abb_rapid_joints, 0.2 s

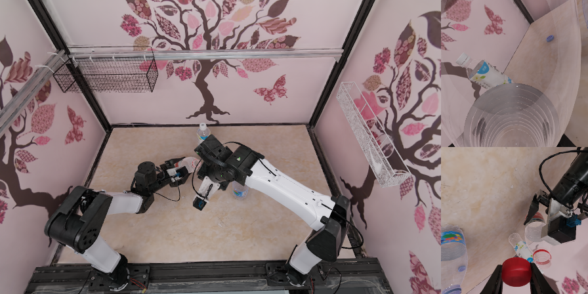R joints 52 91 94 -61 5 -105, 252 -5 251, 39 36 -85, 32 81 49, 31. L joints -21 95 32 49 25 48, 377 92 140, 68 -70 -21, -63 -41 -66, 59. Camera -141 -46 881, 64 -1 -77, -2 -100 -1
T_ROB_R: MoveAbsJ [52.4,90.5,93.6,-61.3,5.2,-104.7], vmax, fine, tool0;
T_ROB_R: g_MoveTo 31.2;
T_ROB_L: MoveAbsJ [-20.7,95.0,32.4,48.7,25.2,48.2], vmax, fine, tool0;
T_ROB_L: g_MoveTo 59.3;

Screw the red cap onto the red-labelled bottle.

T_ROB_R: MoveAbsJ [49.9,90.7,95.6,-53.6,5.6,-110.1], vmax, fine, tool0;
T_ROB_R: g_MoveTo 20.7;
T_ROB_L: MoveAbsJ [-21.0,93.8,32.7,48.7,24.2,49.4], vmax, fine, tool0;
T_ROB_L: g_MoveTo 52.4;
